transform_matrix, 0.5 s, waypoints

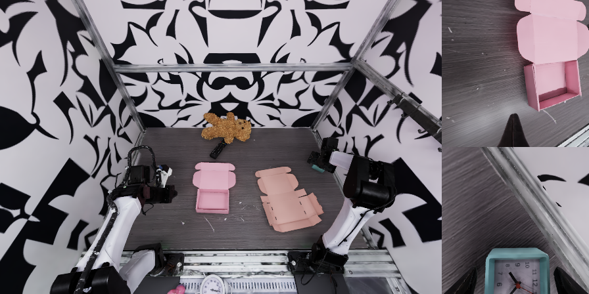R 448 -494 27, 38 -38 -84, -59 -80 9, 84. L 242 255 119, 37 -44 -82, -17 -90 40, 0. Camera -48 65 802, 62 -1 -78, -1 -100 0
right matrix: 0.708 -0.594 0.383 0.448 -0.463 -0.799 -0.383 -0.494 0.533 0.094 -0.841 0.027; gripper: 0.084
left matrix: 0.913 -0.171 0.371 0.242 0.009 -0.899 -0.438 0.255 0.409 0.403 -0.819 0.119; gripper: 0.000

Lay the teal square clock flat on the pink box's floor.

right matrix: 0.716 -0.586 0.378 0.444 -0.459 -0.804 -0.378 -0.492 0.526 0.097 -0.845 0.019; gripper: 0.072
left matrix: 0.914 -0.170 0.367 0.242 0.006 -0.901 -0.433 0.255 0.405 0.398 -0.823 0.118
